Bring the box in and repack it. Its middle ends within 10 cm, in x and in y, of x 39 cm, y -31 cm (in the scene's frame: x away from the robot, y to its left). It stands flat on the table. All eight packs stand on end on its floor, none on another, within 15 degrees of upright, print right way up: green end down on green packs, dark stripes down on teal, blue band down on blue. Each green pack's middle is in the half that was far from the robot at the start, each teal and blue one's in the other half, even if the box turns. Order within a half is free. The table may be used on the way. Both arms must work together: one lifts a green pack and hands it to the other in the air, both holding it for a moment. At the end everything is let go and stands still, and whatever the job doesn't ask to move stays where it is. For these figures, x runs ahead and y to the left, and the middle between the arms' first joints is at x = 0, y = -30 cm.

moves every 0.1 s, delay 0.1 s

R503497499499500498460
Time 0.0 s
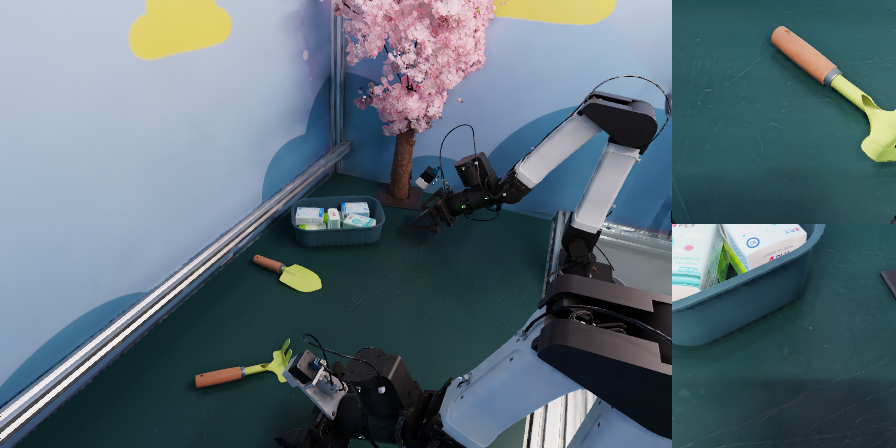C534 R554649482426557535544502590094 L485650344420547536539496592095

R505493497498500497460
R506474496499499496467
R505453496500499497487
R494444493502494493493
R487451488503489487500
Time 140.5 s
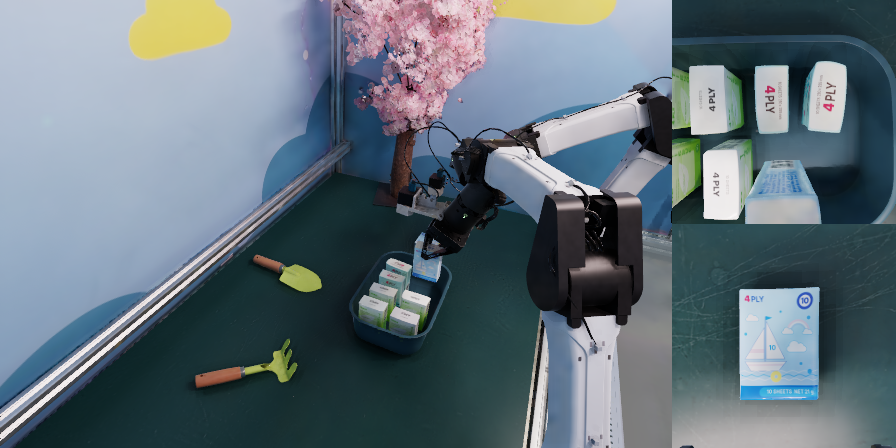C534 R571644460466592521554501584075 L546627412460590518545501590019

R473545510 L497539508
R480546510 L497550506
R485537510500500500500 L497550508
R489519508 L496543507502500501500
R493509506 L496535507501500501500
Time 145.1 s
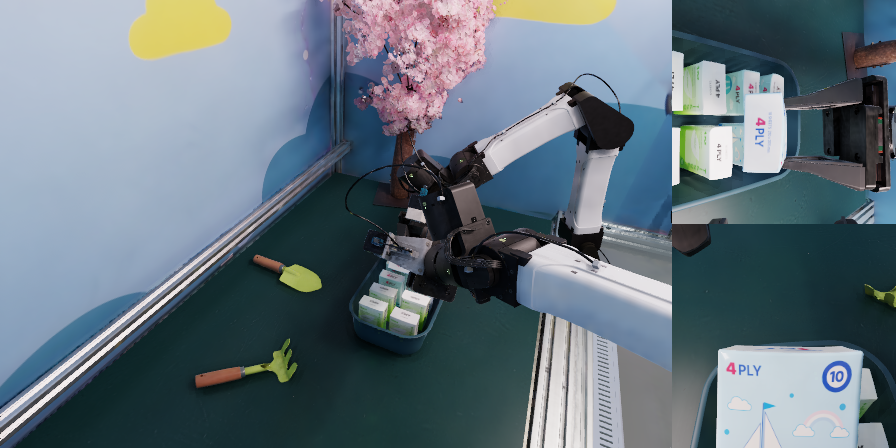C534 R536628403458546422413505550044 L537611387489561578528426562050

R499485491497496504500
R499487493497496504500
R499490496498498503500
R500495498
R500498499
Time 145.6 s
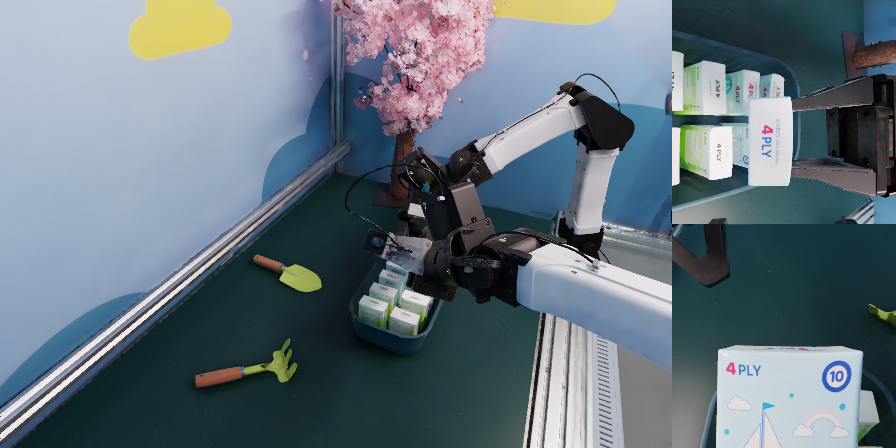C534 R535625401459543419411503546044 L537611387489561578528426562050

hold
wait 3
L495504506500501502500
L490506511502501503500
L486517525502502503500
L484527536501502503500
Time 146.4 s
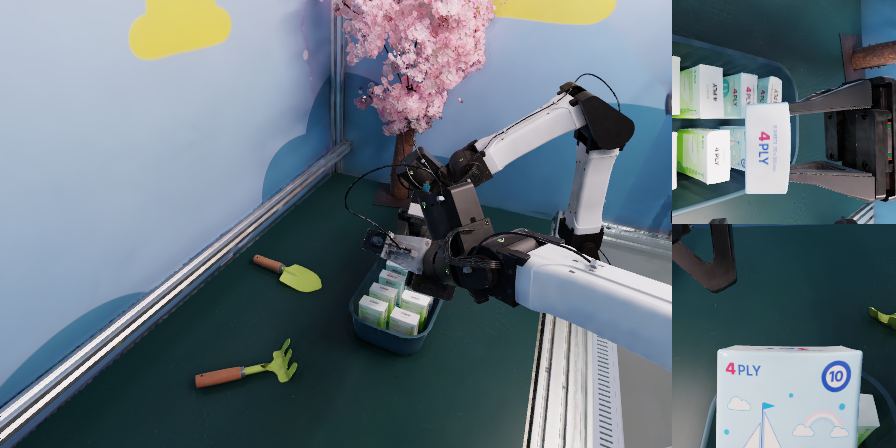C534 R535625401459542419411503546044 L537611389489560579529426561050

L487528535
L492522529500501502500
L496508518502501503500
L496501512502500503500
L496500507
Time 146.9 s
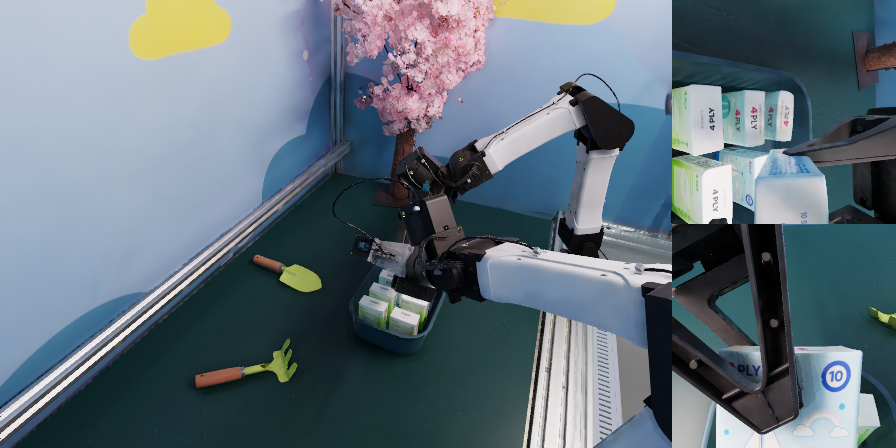C534 R535625401459542419411503546044 L534621398491562578529427561050

L496501505
L497503505
L497503504
L497503504
L498503503
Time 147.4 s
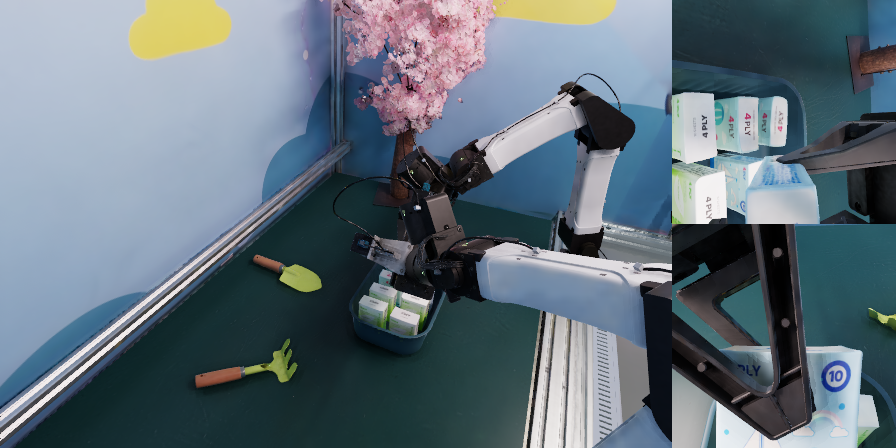C534 R535624401459542419411503546044 L533620398490560579530426560050

L498502503499500501466
L499500502500500500466
L499498502500500500482
hold
hold
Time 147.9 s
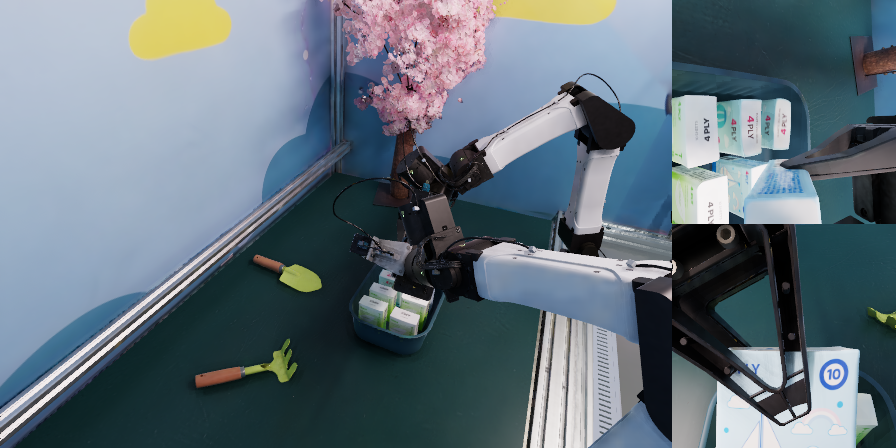C534 R535624401459543419412502547044 L533622399490561579530427561019

hold
hold
hold
R502500500499499500525
R502501500499499500525
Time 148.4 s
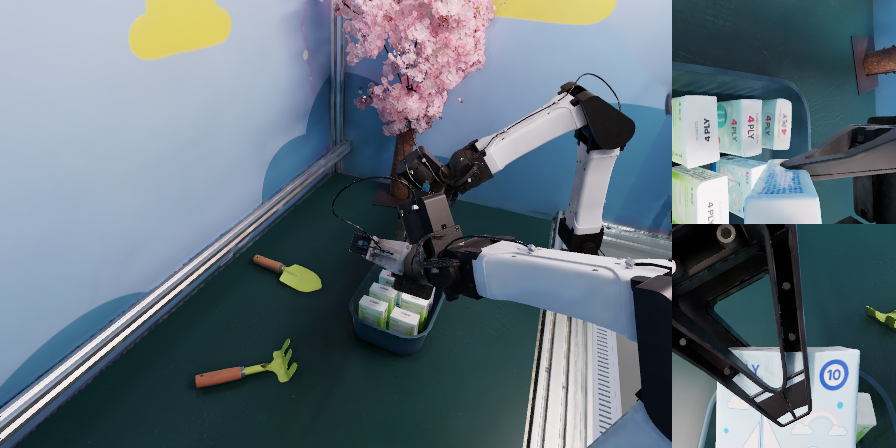C534 R535624401459543420412502547049 L533622399490561578530427561019

R506499504499498499514
R509497508
R516491521500499498500 L500501499
R521486534 L500501498
R530486550504506494500 L502504500496499502500
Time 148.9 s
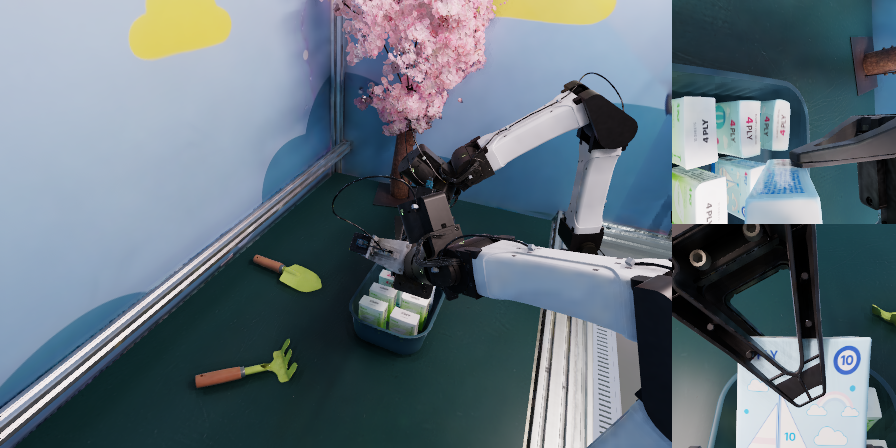C534 R538623404460542419411503546068 L533621399490561578530427561018

R536488558507511491500 L504506501492499503500
R542496558510519486500 L508510507484498507500
R545505558514525482500 L513513511476498510500
R548517556516529478500 L519517516468498514500
R549525557516531475500 L521520515461497517500
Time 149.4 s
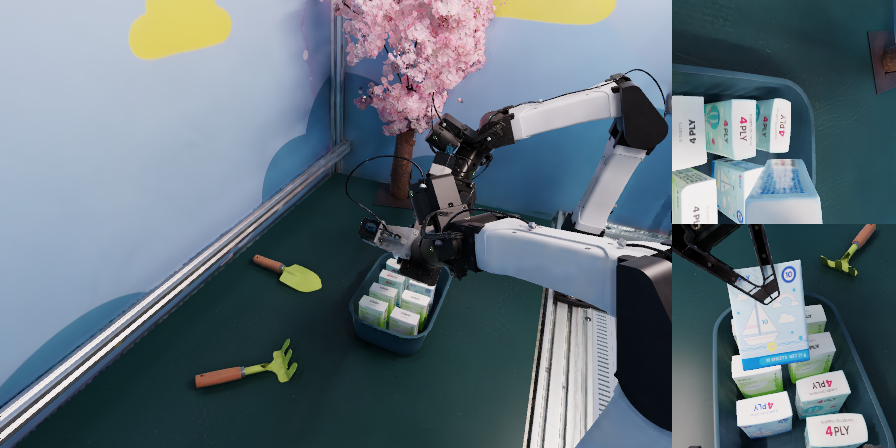C534 R551616427446553434424504565068 L536621406485570570535437570018

R548528559515532474500 L522522514457496519500
R548527560515533474500 L521523510455496520500
R544524553513530476500 L516523504458495519500
R540521546511526479500 L512521498461494517500
R530518533507519483500 L505517491470494513500
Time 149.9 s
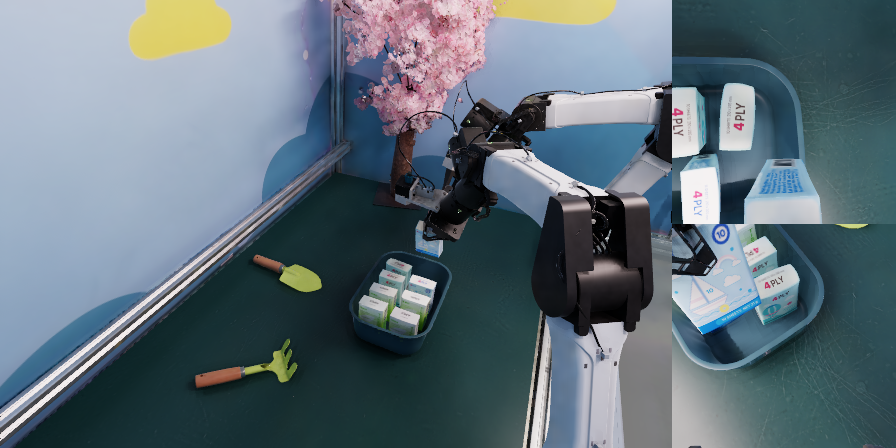C534 R566620448441574468455502589068 L549624425470587539547478585018

R522515524505514487500 L501513489478495510500
R515513514502509490500 L497510479483495506500
R511510508501506492500 L496507480488496504500
R508509506500504494500 L495507480490496503500
R506508504500503495500 L496508484492497503500
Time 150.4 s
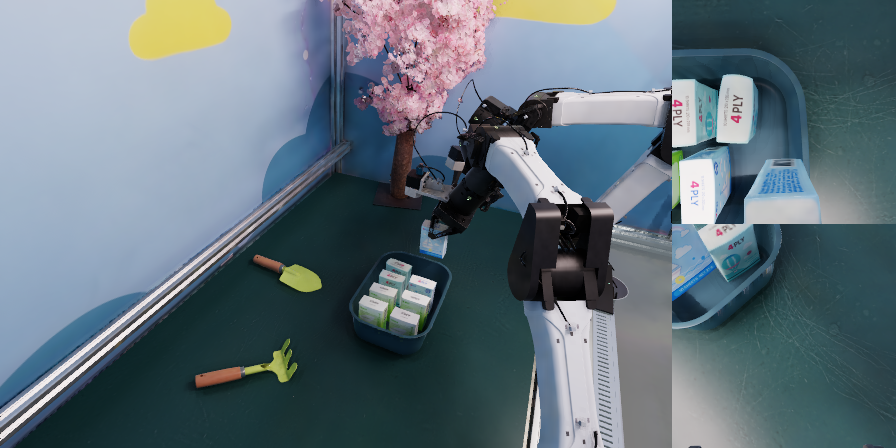C534 R571623455444580480467501594068 L552625427463590524547496588018

R506507504500503495500 L496507487494497503500
R506507504500502495500 L496507489495497502500
R505506504500502496500 L496507491495498502500
R503504503500501497500 L498507493496498501500
R501503501 L499506495497499501500
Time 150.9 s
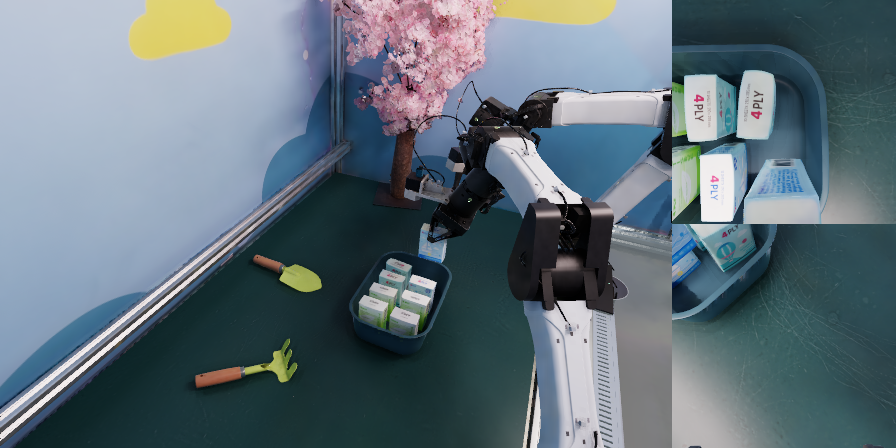C534 R573624456446582482469501595068 L551626424460590520545500589018

R500502500 L500505498
L500504499
hold
hold
hold
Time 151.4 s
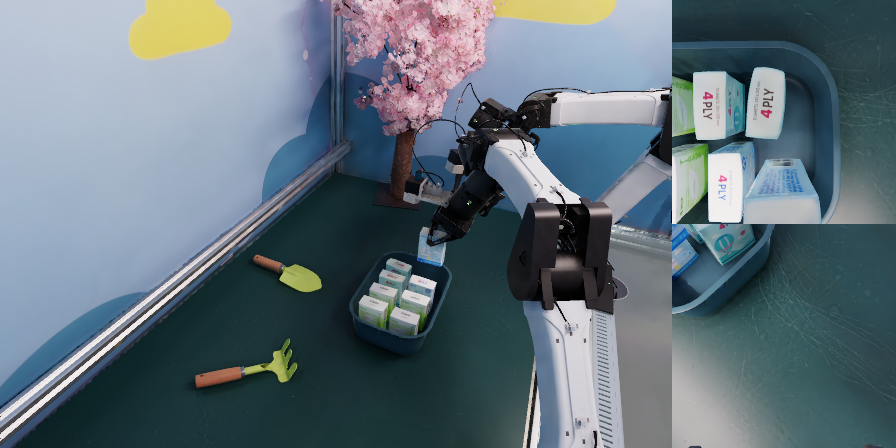C534 R573625456448583481470502595068 L551627423460590518544503590018

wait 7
L501505503502500500500
L501511505
L500523506504500500500
L500527510507500500500
L499532509508500500500
L498525513510500500500
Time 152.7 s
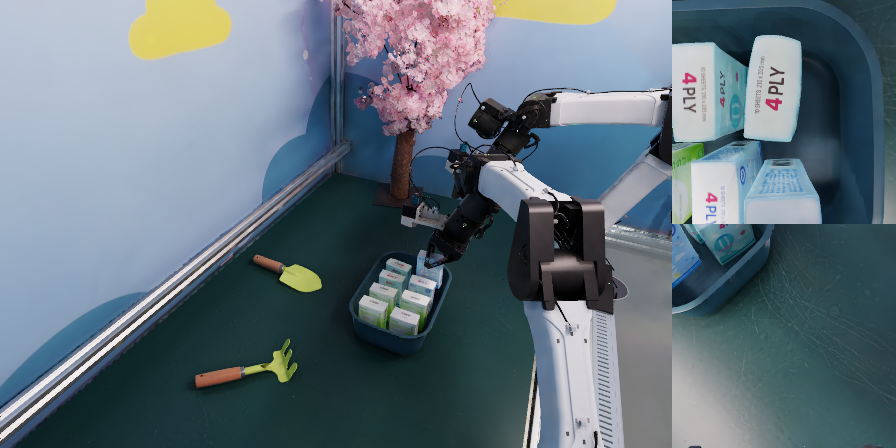C534 R573625456448583481470502595068 L550643420460591510544510589018

L498510515512500500500
L499499516512500500500
L501495513509501499500
L502495510507501498500
L503494507505501498500
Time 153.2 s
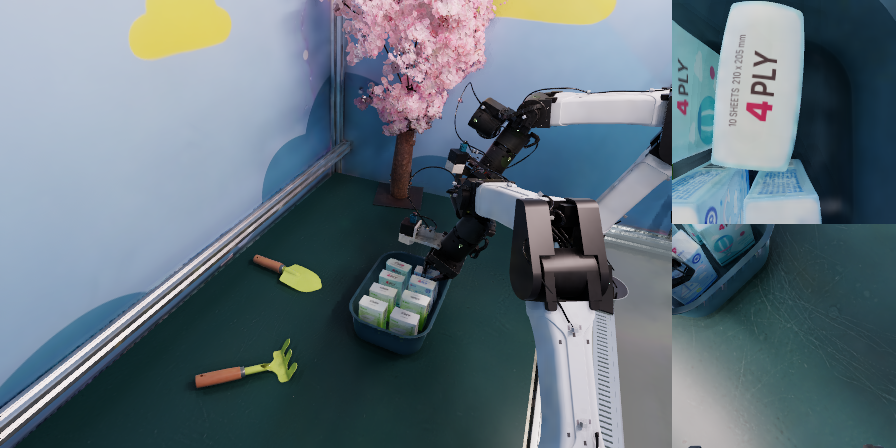C534 R573625456448583482470502595068 L550652421458590514544507590018

L503494506504501498500
L503494505504501497500
L503494505504501497500
L503494505503501497500
L503494504503501497500
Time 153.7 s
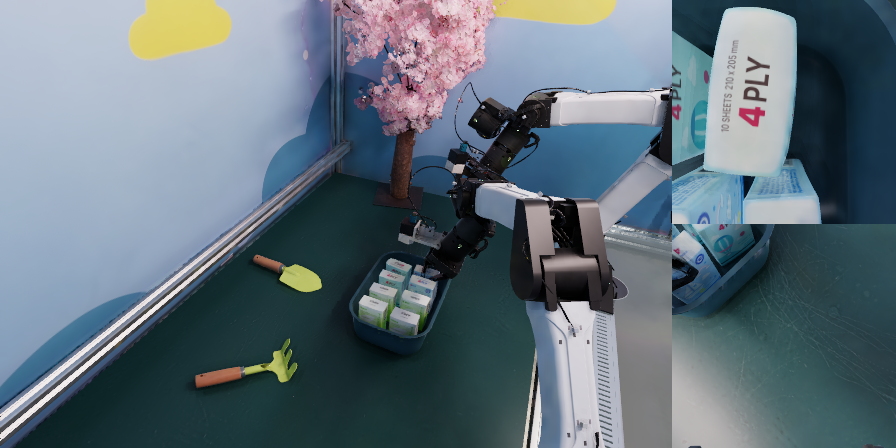C534 R573625456448583482470502595068 L550652422458589515544506590018

L503494503503501498517
L502495503502501498517
L501495501501500499510
L500493501
L500493500
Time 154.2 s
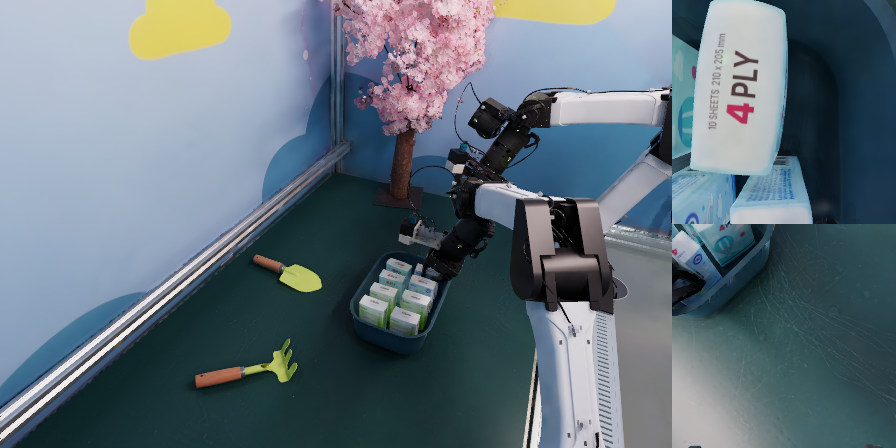C534 R573625456448583482470502595068 L551652423460590517544503590034

L500494500
L499488498
L499483496499500501500
L499467496
L499453497
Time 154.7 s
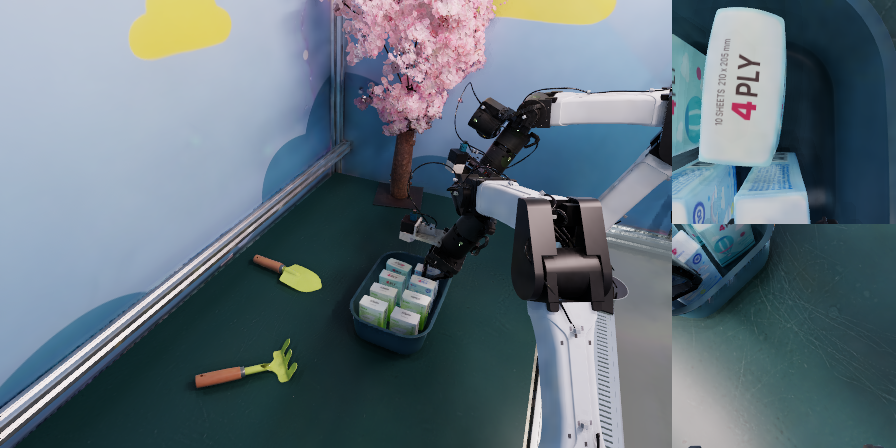C534 R573625456448583482470502595068 L551649423461590518544502590034

L497443486499500502500
L495441474499500504500
L492450449498500505540
L489456435499499507540
L487468432499499508540
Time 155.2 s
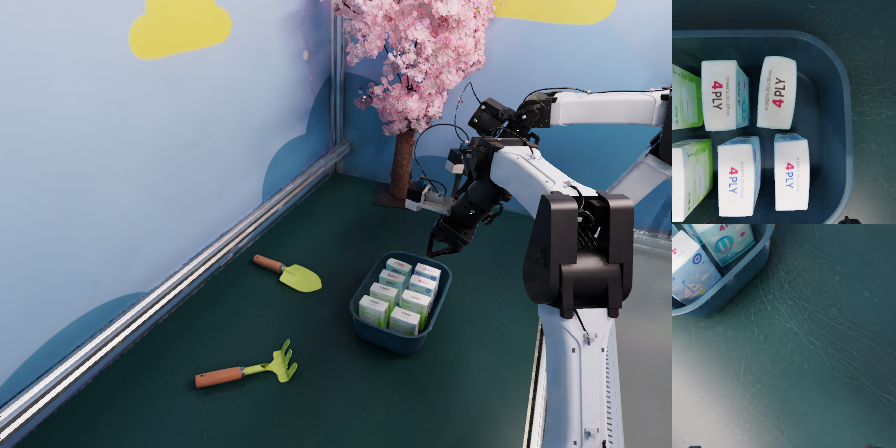C534 R573625456447583482470502595068 L551626416460589522545498589063

L485473442500498508521
L486485461499498507512
L488495475498499506500
L490505487496499506500
L491509493495499505500
